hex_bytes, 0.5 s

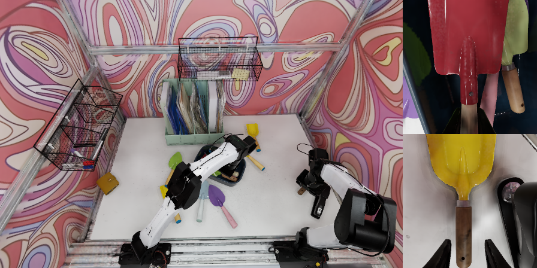R 466 829 349, 19 98 10, 65 -5 -76, 40. L 99 798 425, -13 98 16, 54 -6 84, 17. Camera 872, -1 78 63, 100 2 0

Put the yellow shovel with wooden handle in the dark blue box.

7F07F98F281180E810F067D17F48F68277F881AB75
